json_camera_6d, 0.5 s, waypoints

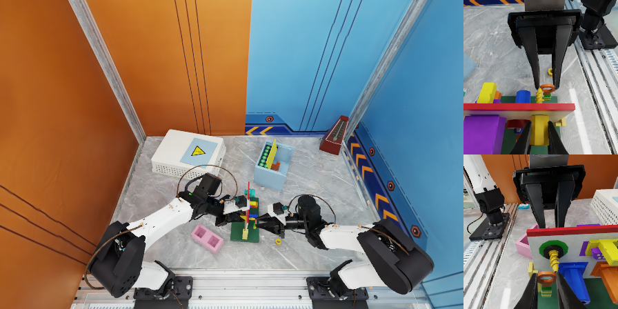R 101 251 791, -98 9 18, 6 -74 67, 22. L 34 232 791, 81 42 41, -8 76 -64, 18. Camera 900, 0 -64 -77
{"right": {"position": [0.101, 0.251, 0.791], "rotation": [-0.195, -0.668, -0.718, 0.057, -0.738, 0.672], "gripper": 0.022}, "left": {"position": [0.034, 0.232, 0.791], "rotation": [0.579, -0.489, -0.652, -0.075, 0.765, -0.640], "gripper": 0.018}}

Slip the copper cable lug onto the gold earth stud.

{"right": {"position": [0.099, 0.239, 0.790], "rotation": [-0.187, -0.653, -0.733, 0.083, -0.755, 0.651], "gripper": 0.000}, "left": {"position": [0.034, 0.232, 0.791], "rotation": [0.570, -0.484, -0.664, -0.083, 0.770, -0.633], "gripper": 0.000}}
